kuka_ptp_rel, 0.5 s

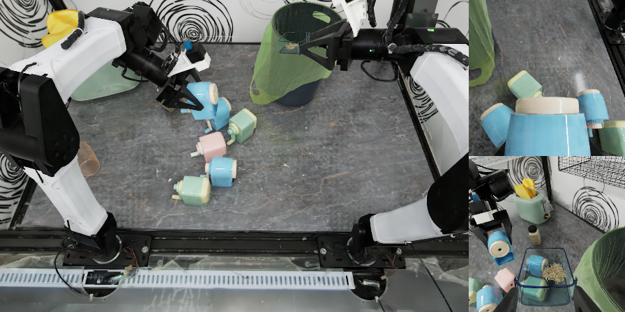R joints 0 83 76 -30 -59 -20, 363 -158 313, 41 86 -31, 86 -47 -20, 53. L joints -15 104 91 -69 51 73, 317 85 197, -12 -76 -63, -99 8 9, 57. Camera -129 -1 703, 49 0 -87, 1 -100 0

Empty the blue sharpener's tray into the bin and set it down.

R: PTP_REL {A1 -2.33, A2 11.14, A3 15.59, A4 -4.92, A5 3.85, A6 7.61}
R: GRIP(49.5)
L: PTP_REL {A1 9.46, A2 -2.42, A3 -7.33, A4 2.22, A5 -2.92, A6 2.63}
L: GRIP(39.8)
